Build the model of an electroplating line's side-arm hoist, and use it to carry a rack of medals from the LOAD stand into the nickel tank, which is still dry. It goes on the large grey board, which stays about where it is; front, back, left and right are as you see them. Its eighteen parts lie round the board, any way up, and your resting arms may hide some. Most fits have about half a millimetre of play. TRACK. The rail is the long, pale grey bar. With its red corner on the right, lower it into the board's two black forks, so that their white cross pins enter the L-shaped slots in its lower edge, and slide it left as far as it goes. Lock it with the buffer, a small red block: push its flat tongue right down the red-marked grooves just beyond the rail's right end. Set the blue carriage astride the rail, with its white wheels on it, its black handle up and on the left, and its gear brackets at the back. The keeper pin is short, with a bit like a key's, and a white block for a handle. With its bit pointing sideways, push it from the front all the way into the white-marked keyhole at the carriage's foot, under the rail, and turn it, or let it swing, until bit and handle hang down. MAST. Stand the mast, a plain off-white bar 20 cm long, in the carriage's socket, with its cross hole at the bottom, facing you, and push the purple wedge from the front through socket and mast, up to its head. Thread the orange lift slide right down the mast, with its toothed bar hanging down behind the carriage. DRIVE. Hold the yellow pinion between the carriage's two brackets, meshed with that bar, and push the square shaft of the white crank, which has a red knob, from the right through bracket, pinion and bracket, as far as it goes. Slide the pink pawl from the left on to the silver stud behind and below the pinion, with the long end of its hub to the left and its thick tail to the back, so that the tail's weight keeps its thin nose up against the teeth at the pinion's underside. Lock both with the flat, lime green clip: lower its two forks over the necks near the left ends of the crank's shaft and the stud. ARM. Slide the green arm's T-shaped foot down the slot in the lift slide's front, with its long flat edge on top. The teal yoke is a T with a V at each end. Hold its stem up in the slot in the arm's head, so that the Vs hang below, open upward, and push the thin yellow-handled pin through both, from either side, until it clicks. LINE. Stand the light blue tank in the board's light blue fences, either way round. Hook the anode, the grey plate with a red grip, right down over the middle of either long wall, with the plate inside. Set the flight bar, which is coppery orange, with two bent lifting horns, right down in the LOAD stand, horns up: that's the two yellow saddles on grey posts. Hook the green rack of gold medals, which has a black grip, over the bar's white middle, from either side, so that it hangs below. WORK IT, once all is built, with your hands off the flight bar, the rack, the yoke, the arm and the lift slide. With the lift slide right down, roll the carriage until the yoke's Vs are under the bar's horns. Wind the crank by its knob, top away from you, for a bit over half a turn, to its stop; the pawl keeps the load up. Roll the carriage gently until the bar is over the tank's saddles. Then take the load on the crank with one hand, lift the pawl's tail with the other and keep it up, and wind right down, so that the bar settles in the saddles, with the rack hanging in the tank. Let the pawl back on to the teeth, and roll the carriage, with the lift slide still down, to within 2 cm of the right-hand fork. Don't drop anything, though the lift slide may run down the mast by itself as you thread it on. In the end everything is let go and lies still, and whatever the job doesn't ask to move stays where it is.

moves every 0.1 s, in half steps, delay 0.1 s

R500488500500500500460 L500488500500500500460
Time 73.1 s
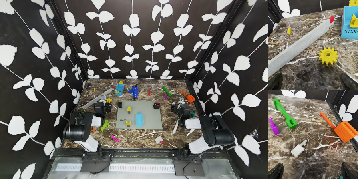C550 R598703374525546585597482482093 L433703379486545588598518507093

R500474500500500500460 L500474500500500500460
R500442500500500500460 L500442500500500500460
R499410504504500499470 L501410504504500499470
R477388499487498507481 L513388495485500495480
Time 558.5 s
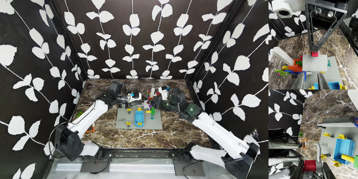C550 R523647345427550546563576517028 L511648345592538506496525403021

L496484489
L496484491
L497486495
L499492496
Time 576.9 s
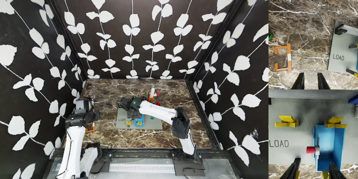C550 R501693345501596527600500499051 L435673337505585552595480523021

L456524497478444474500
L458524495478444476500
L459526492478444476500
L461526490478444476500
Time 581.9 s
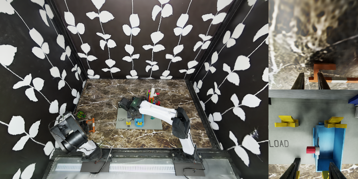C550 R501693345501596527600500499051 L410717321522597504473502596021

L500518510
L498512511
L498506509
L500506508
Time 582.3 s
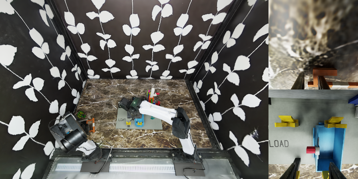C550 R501693345501596527600500499051 L410719322522597504473502596021

L501506506
L501506506
L501506504
L501504504
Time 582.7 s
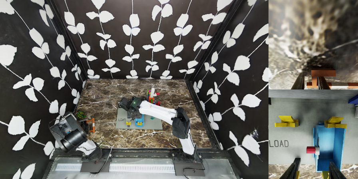C550 R501693345501596527600500499051 L410719322521598505473501596021

L500502502
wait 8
L500502502500502500479
L500502502500502500479
L502502500500500498493
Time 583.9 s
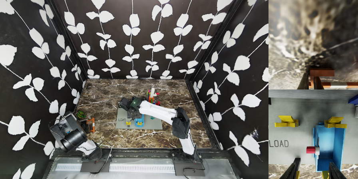C550 R501693345501596527600500499051 L410719323521598506473500596007

L502502498500500498493
L502502498500500498493
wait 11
R499492496 L500488498
R498484492 L500476498
R500468480503498505500 L503458505502508500493
R499452467504498509500 L503440514506514499493
R507444445508494519500 L506438529515526501493
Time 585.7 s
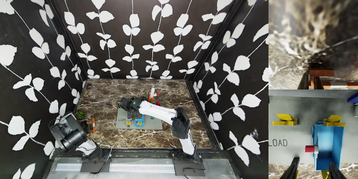C550 R501693343502596526600498500051 L411717322523597504474502597007

R515432429511492530500 L512444538522534499493
R514436442511494530500 L515460530520532498493
R507448447512494538500 L517466531520532496493
R505472448511494543500 L514464536522534497493
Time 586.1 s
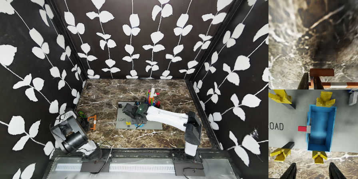C550 R506688332495596529600503506051 L413712326525597507488496599007

R511488445508492539500 L513464540524534499493
R507488445507492543500 L513466540526534498493
R499490449509492549500 L515466542526536498493
R502496453508492545500 L515468540524534499493
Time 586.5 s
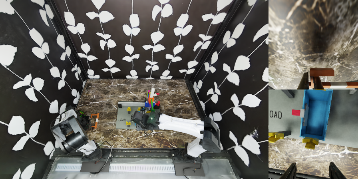C550 R514691323484594531599513511051 L416710330528595510503488599007

R487486470506494538500 L518464547528538498493
R467472491503498532500 L523464548532542497493
R462468502502500526500 L527464551534548497493
R469474499500500520500 L528464553536550496493
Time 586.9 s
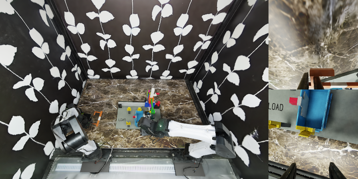C550 R517693318474591533596522515051 L419708335532594514521478595007

R475476497500500518500 L528462555538550496493
R479476496499500516500 L530462555540550495493
R483478498499500515500 L533460556540550497493
R489482496500500510500 L533460556542550497493
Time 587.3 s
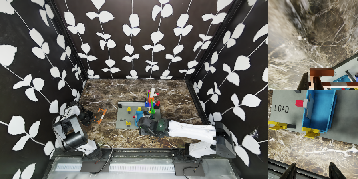C550 R514691318470589533595527515051 L425705340538591518542466584007

R493490497 L533460558544550497493
R496498499 L533460558544548497493
L537458556546548496493
L537456556548548496493
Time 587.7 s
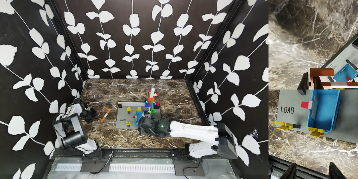C550 R513690318466588533594531515051 L431703346545587520559454567007

L539454555548548496493
L539454555548548496493
L542452552550548495493
L542452550550548495493
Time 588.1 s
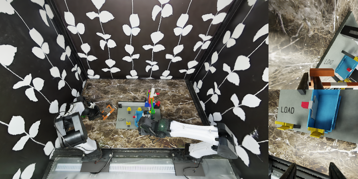C550 R513690318466588533594531515051 L437700350552582522570444544007

L544450550552548495493
L544450550552546493493
L545448548554546493493
L547448545554546493493
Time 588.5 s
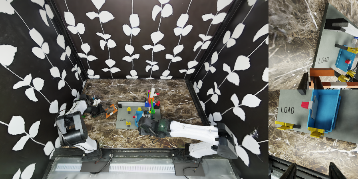C550 R513690318466588533594531515051 L444697354559577523576437517007

L548446543556546492493
L550444542555546490493
L550444540555544490493
L551444538557544488493
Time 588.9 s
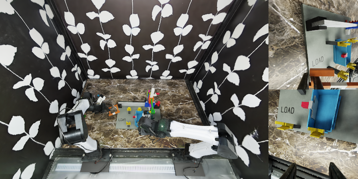C550 R513690318466588533594531515051 L451694357566571522574434489007

L551444536557544488493
L552442534556544486493
L552442534558544485493
L553440529558542485493
